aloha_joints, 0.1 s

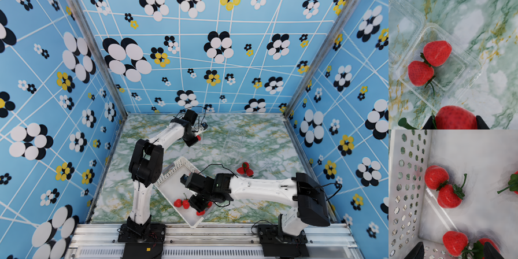R joints 73 98 70 -41 0 20, 116 69 108, 10 35 -93, 80 -58 -14, 57. L joints -25 120 98 -45 1 33, 447 93 96, 33 -18 -93, -82 -54 -19, 38. Camera -117 71 885, 63 1 -77, 0 -100 -1
[-0.436, 2.094, 1.713, -0.788, 0.025, 0.573, 0.41, 1.274, 1.706, 1.228, -0.716, -0.009, 0.345, 0.61]

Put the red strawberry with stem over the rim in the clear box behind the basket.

[-0.433, 2.098, 1.733, -0.764, 0.017, 0.561, 0.37, 1.286, 1.705, 1.246, -0.693, 0.006, 0.343, 0.61]
